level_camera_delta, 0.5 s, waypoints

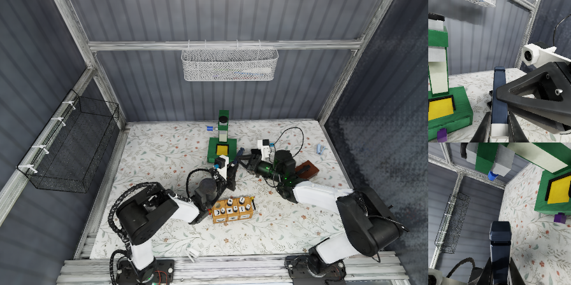R 97 691 478, -82 19 55, 35 92 20, 17. L 73 705 458, 58 -2 82, 80 -19 -57, 17. Camera 880, -1 77 63, 100 1 0

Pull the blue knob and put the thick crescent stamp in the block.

R500500500500500500523 L500500500500500500491
